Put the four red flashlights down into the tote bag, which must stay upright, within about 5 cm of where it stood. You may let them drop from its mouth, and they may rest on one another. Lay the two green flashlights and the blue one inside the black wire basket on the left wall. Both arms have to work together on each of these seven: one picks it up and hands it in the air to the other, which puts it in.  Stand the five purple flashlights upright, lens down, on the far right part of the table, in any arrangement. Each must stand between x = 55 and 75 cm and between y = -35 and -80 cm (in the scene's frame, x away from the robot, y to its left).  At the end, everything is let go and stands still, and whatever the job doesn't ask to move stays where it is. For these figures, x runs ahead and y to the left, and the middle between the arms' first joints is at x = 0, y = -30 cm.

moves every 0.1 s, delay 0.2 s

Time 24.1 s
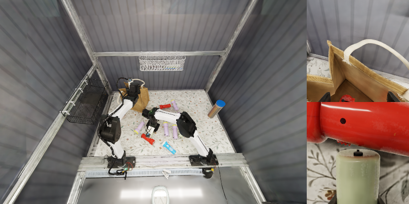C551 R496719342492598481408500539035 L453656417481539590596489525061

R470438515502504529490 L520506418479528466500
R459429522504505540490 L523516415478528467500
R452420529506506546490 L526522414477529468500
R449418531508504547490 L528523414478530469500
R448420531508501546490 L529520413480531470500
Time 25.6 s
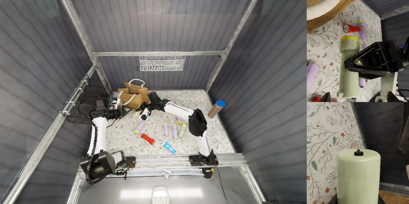C551 R466672363412548493453417530035 L456657356571549550559419495061

R496467506507498510490 L509503489498505494500
R496467505507498510490 L509503489498504494500
R496468505507498510490 L508503491498503495500
R496468505507498509490 L505502493499502497500
R497470505506498509490 L503499496
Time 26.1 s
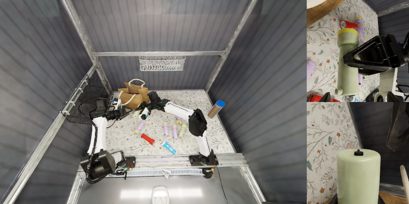C551 R465671364412546493454416529035 L458658354575547547555417495061

R499475504505499507490 L502498498
R500483502504499504490
R501490500
R501491498
R501494498
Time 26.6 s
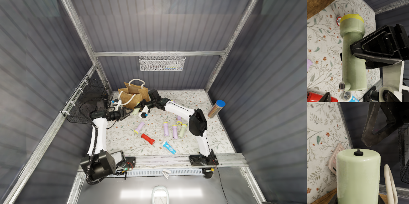C551 R464665365409540494460412524035 L459657353576545546554416494061

R501497498
hold
R500502499
R500503499
R500503500
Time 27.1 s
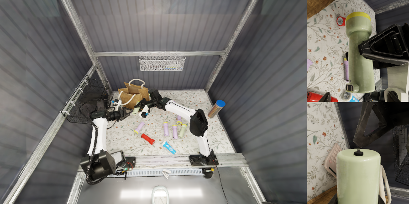C551 R465663365408539494461411523035 L459658353576545546554416494061

R500503500
R500503500
R500502501
R500502501
hold
R499502500
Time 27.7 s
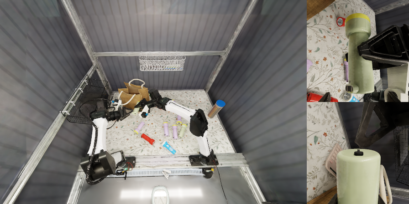C551 R465663365408540494460411523035 L459657353576545547554416493061

R500501500 L506501511500495501500
R500500500 L512502522501490502500
L519505523501491502500
L518504523502493501500
L513505520502494501500
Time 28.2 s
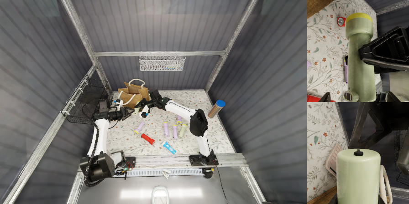C551 R465663365408540494460411523035 L463659355575547547555416496061

L511507516501496501500
L505506511
L501503507500498501500
L499501505501499501460
L500501504501500501460
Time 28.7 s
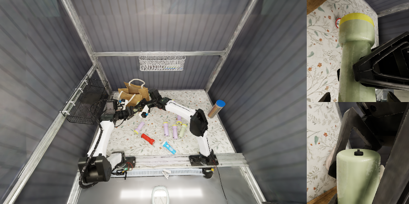C551 R465663365408540494460411523035 L469662358573547549555416498061

L501500503501501500477
R500501502 L502499503501501500480
R501501502500501500521 L502499502501502500480
R501500501500501500521 L502499502501502499481
R501501501500500500516 L502499501
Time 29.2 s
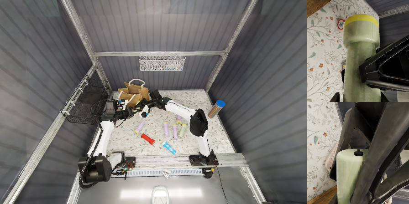C551 R465663365408540494460411523037 L469663359573548549556417499040

R501500501 L502497500502502499490
R517497500498500499500 L502497500502502499490
R532493499497500498500 L502497500502503499490
R537496503488518495500 L487500496506500511490
R534501505479534493500 L471503493511498522490
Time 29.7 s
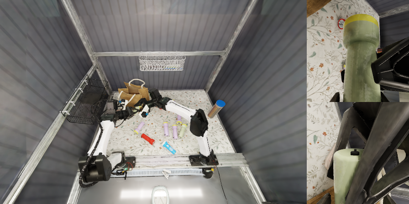C551 R468661366408540495460411523055 L469663359573548549555417499040

R525517495471543491500 L454491499514496530490
R517529486469546491500 L443476507517494535490
R520549474466546487500 L437461517517494536490
R525561468464547483500 L435458522515495537490
R528562466465547483495 L432463524510495536490
